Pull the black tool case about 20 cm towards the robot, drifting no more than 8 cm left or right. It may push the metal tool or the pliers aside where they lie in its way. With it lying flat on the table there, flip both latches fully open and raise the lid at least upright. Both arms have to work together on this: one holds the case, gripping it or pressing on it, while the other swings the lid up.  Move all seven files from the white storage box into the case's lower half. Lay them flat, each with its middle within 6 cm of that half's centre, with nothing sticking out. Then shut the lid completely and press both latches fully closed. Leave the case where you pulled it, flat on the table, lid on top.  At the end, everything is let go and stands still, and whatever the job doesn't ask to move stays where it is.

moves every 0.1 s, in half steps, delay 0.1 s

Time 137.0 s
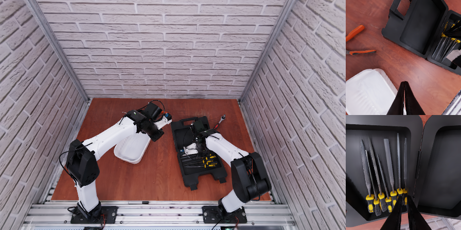C552 R541715349503598520480481596009 L487692363533591524561499421000

hold
hold
hold
R499512498
R500522500
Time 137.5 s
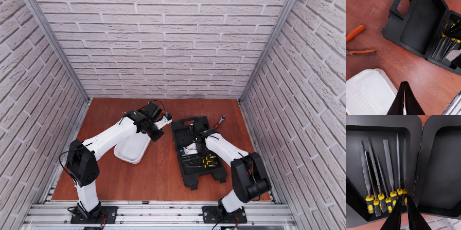C552 R541715350503598521480480596009 L487692363533591524561499421000

R498530505
R496530511
R494518520505500502500
R493508525507500501500
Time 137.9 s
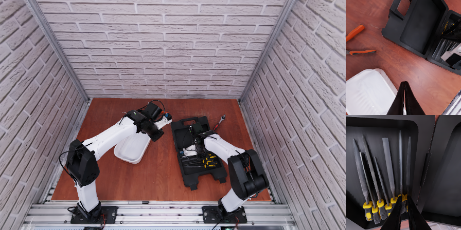C552 R541720349503598519480482596009 L487692363533591524561499421000

R494500522507500501500
R496498515
R498502510
R498510505501500502500
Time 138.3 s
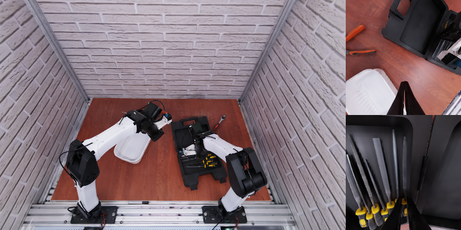C552 R540721351503598521480480596009 L487692363533591524561499421000

R500518500
R502526495496500500500
R503518497
R502510499
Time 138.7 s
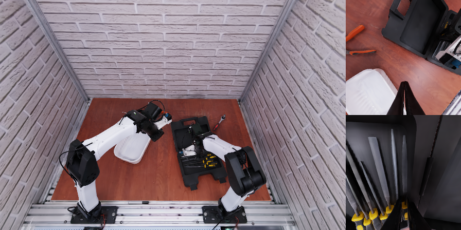C552 R540724351503598521480480596009 L487692363533591524561499421000

R502506499
R500506500
R502506499
R502506499
R502506499
R502506499
R502502495
R502496490
R505498481
R505500472
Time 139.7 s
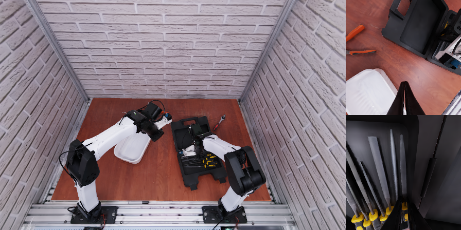C552 R540724351503598521480480596009 L487692363533591524561499421000

R508500464496500500500
R508500457493500499500
R510502457490500498500
R511502454490500498500
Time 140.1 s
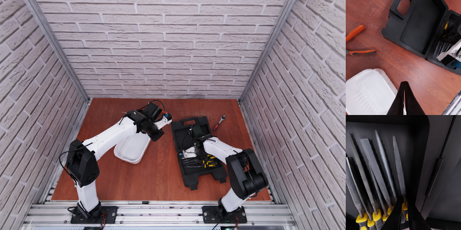C552 R540724349503597522480479596009 L487692363533591524561499421000

R511502460490500498500
R511502465490500498500
R510502472490500498500
R508502473490500498500
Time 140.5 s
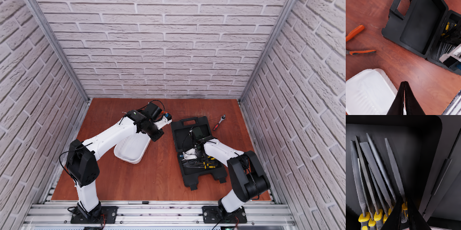C552 R541724347503597522480479596009 L487692363533591524561499421000

R508502473490500498500
R508502473490500498500
R509502474490500498500
R506502480493500499500
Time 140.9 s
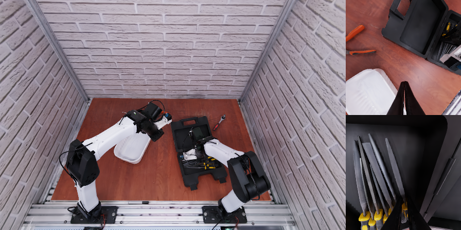C552 R541724346503598521480480596009 L487692363533591524561499421000

R503502488
R501502493
R500502496
R500502496
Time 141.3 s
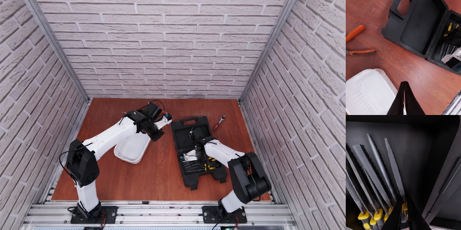C552 R542724344504598519480482596009 L487692363533591524561499421000

R499492498501498502500
R499480503
R498460505503500503500
R497438512505500502500
